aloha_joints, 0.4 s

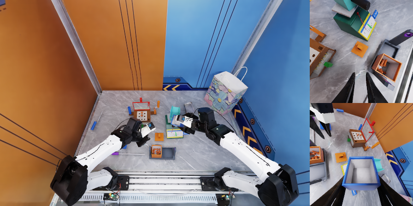R joints 27 67 48 -19 -18 -46, 292 -100 208, 54 61 -58, 83 -32 45, 62. L joints -31 70 40 -26 18 25, 236 106 115, 32 -53 -78, -87 -50 -2, 23. Camera -124 54 879, 64 1 -76, 1 -100 0
[-0.536, 1.214, 0.701, -0.445, 0.306, 0.431, 0.26, 0.471, 1.170, 0.846, -0.333, -0.309, -0.804, 0.67]

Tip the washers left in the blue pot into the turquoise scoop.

[-0.539, 1.211, 0.704, -0.448, 0.350, 0.448, 0.26, 0.564, 1.092, 0.640, -0.145, -0.757, -0.523, 0.22]
